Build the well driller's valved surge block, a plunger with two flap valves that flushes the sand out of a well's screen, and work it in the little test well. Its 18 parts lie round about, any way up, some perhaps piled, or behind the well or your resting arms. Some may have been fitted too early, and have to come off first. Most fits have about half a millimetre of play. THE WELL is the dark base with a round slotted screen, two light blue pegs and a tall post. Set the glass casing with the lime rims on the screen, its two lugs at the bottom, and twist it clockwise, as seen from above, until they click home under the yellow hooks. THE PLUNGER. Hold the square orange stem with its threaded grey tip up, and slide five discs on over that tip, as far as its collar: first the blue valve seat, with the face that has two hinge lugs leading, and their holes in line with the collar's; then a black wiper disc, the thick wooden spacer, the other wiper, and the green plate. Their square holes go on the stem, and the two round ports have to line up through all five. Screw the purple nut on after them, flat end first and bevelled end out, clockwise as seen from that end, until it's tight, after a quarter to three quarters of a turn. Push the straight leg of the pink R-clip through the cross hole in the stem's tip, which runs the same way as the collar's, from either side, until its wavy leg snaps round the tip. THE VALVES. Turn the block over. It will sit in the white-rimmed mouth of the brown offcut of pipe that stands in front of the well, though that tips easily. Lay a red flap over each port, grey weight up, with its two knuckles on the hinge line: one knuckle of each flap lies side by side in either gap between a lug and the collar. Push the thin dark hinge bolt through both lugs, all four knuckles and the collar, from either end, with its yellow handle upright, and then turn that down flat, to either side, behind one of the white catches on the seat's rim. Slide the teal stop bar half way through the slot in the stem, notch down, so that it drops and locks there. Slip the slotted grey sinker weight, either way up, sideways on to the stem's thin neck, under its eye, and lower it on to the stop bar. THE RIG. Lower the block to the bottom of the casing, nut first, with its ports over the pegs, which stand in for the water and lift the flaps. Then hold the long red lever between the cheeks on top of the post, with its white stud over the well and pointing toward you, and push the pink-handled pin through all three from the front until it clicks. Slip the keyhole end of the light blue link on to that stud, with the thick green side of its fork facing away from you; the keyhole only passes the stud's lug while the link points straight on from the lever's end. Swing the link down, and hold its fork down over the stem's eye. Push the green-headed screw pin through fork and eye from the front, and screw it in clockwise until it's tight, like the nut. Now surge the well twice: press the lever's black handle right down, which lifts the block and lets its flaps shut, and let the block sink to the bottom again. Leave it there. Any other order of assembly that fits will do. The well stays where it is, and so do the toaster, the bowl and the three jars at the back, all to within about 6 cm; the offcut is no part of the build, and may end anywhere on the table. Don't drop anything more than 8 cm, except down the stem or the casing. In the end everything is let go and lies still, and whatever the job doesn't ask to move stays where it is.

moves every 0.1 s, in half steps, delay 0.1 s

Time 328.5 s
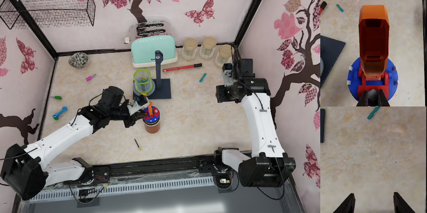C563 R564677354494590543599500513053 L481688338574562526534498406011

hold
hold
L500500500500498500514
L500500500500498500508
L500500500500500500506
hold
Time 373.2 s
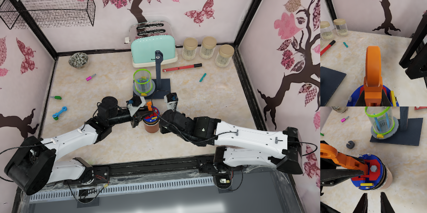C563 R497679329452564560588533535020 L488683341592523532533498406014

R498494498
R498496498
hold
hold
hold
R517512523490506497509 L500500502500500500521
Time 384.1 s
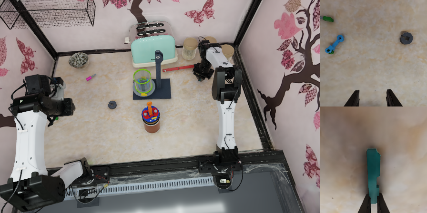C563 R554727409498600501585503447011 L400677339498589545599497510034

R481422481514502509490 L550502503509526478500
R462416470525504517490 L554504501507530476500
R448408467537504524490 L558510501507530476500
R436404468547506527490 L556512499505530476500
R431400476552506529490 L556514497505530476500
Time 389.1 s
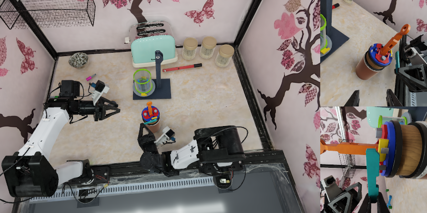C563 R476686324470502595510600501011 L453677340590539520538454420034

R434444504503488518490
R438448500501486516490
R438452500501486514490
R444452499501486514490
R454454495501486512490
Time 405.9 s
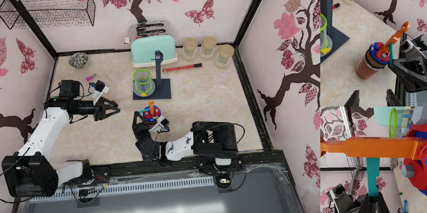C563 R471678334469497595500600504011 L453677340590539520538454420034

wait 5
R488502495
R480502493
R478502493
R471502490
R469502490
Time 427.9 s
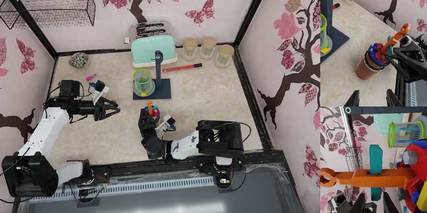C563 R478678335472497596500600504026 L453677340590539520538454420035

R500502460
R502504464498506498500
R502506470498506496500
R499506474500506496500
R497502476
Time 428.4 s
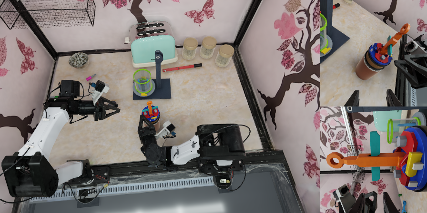C563 R478678329472497596499600503026 L453677340590539520538454420035

R495502478
R491504477
R489504477500502494500
R489506481500502494500
R493510488500502492500
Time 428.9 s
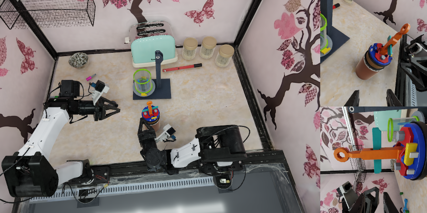C563 R478677325473496596497600503026 L453677340590539520538454420035

R494510494500502492500
R492510494500502492500
R492510494500502494500
R492508494500502494500
R492508494
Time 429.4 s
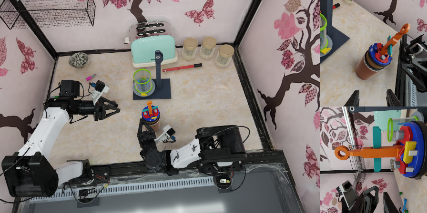C563 R478677324473496596498600503026 L453677340590539520538454420035

R496510496
R498508498
hold
hold
hold
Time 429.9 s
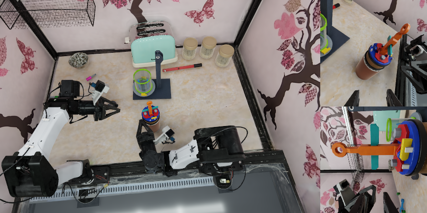C563 R477679324474497596500600503026 L453677340590539520538454420035

hold
R510500505499496488500 L496506508500492504531
R522504509495492476500 L491512514498484506531
R539502512492486463500 L487520519497476510517
R553506515489482455500 L485524523497472512500
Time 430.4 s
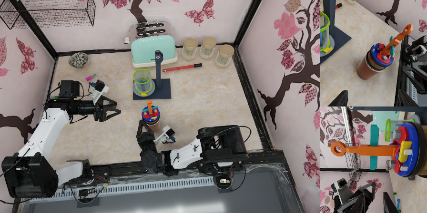C563 R478678324472499596506600503026 L452678341589540523541454421065

R563512520487480451500 L482524529497468514500
R567520522483480449500 L482522531497468516500
R573520522481478449500 L480522531497466516500
R579518521477476449500 L478522533497464516500
R585520519475472448500 L478524529495464514500
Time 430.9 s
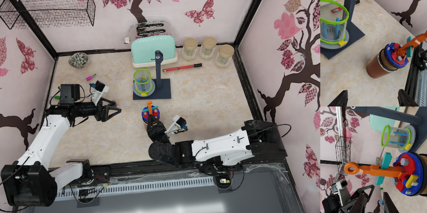C563 R488673328462514592526596496026 L450682344580548535557456431065

R587524517475470446500 L480522529495466512500
R585528515475468444500 L480522527495466512500
R582528511475464444500 L479520525495466512500
R578526508475462446500 L474526529493458514500
R574520504477460451500 L470530532491450516500
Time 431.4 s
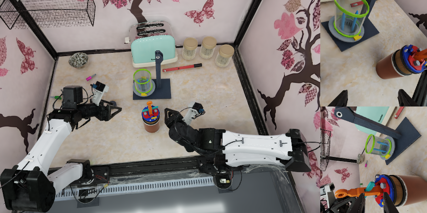C563 R506673334458537583550586487026 L447687346570556545571457444065

R572518502479458451500 L468536536489444517500
R570516502479458453500 L464536538489440517500
R572512504481458453500 L462534540491438518500
R572508504483458455500 L460534540491438518500
R543506492490462467500 L466526534495450514500
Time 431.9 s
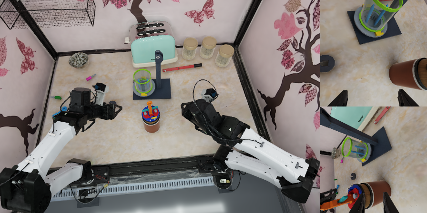C563 R523675340463560571573566483026 L444693349550567555587461469065

R540502494490462469500 L466528532495450514500
R546500501492462467500 L466528532495450514500
R546494509495474474500 L470524528495458512500
R547494511496472470500 L468526528495456514500
R551498511494468466500 L468524532495452514500
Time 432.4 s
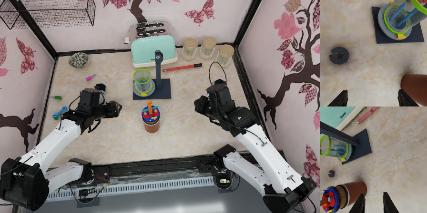C563 R536676343469573561587548487026 L441699352531575559594467493065

R547492513496474472500 L474514531499460512500
R553494515496472470500 L474512533499456514500
R555496515494466466500 L470508536499452516500
R545492513497472474500 L474504533501460512500
R551490517498472470500 L472512528497456514500
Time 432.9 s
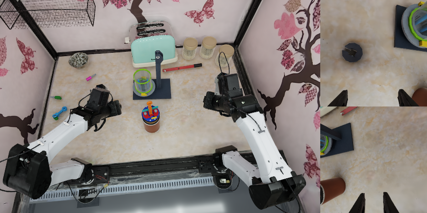C563 R548678348480583551596528493026 L439705354512580558596475514065

R557492517494468466500 L469518522493452516500
R547490517497474474500 L473512522495460514500
R551490521498476472500 L471516518495460516500
R547492517498476472500 L467514514495460518500
R551490521498478472500 L469516516495460518500
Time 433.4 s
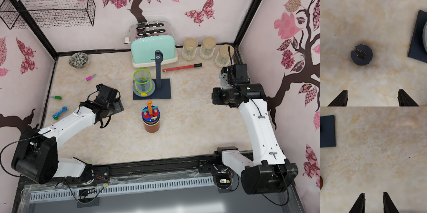C563 R558678351488589544599511504026 L437710357496584554592482534065

R537492516501484480500 L473510510497470516500
R520492505503488488500 L469512508495466518500
R508490500504492494500 L467514510493464520500
R506490502504494496500 L469516512493464520500
R506488502506498498500 L471516510495466518500
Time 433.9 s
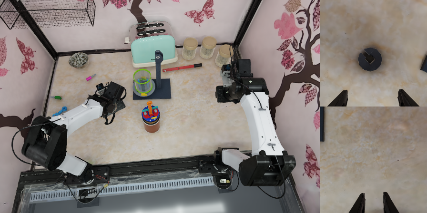C563 R563678353494591540599502512026 L435713359482587547586490551065

R506488504 L474512506497470516500
R504490502 L477508511499474514500
R502490502 L479508513499476514500
R500492502 L481508513499476514500
R500492502 L481506511499478512500
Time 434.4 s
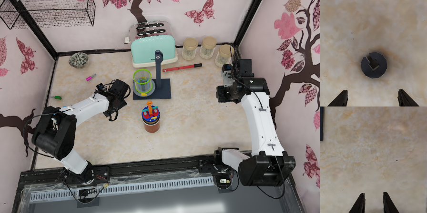C563 R564678353494591541599501512026 L434716361473587541578495562065

R498494504 L480502505499484512500
R498496504 L480500499501488512500
L480498499501492512500
L480498499501494512500
L480498499501494512500
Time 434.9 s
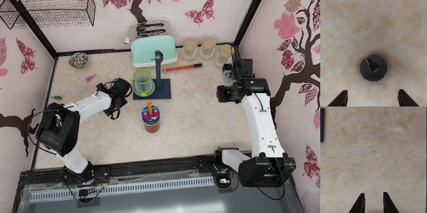C563 R564677353494590542599500513026 L434717362471587539574495567065

L484498499501496512500
L488500499500496508500
L494500502
L498498502
hold
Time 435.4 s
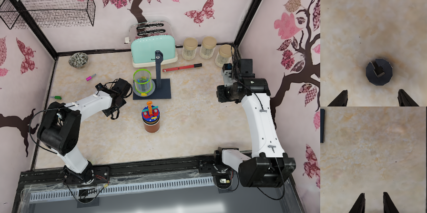C563 R564677353494590543599500513026 L432717362465586538573499568065

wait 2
L499516512
L499528522502500496500
L501528524
L499528526504500496500
L497526526504502496500
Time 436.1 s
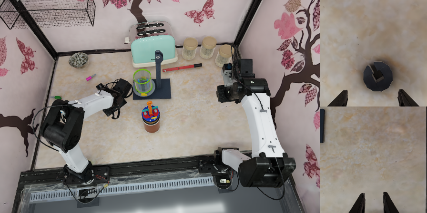C563 R564677353494590543599500512026 L431720364465586538572500569065

L497528524
L497522518
L497520514
L495520512
L493522510
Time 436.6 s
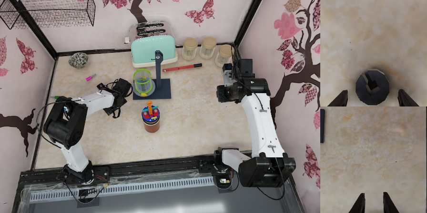C563 R564677353494590543599500512026 L431723367465585539572498569065

L492526508
L492526504
L494526502
L494522498
L496518496
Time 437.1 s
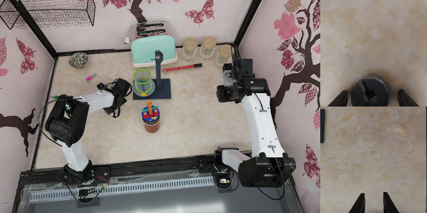C563 R564677353494590543599500512026 L430726369465585540572497569065

L496516494
L496516494
L496516492
L496514494
L500508496496500498460
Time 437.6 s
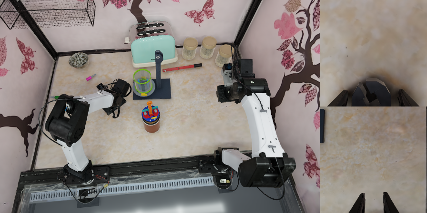C563 R564677353494590543599500512026 L429727369465585540573498569065

L502504500498500498460
L504502500498500498460
L504502498498500498460
L504502498498500498460
L504502500498500498460
